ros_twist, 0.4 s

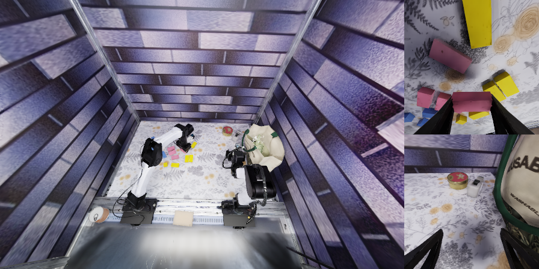R 369 -327 79, 89 -17 -43, -16 -98 7, 94. L 388 72 51, -3 2 -100, -61 -79 1, 58. Camera -126 -69 894, 63 0 -78, 2 -100 2

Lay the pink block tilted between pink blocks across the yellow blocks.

right_twist: {linear: {x: 0.000, y: 0.000, z: 0.000}, angular: {x: 0.00, y: 0.00, z: 0.00}}
right_gripper: {position: 0.094}
left_twist: {linear: {x: -0.045, y: -0.066, z: -0.016}, angular: {x: 0.01, y: 0.00, z: 0.49}}
left_gripper: {position: 0.017}
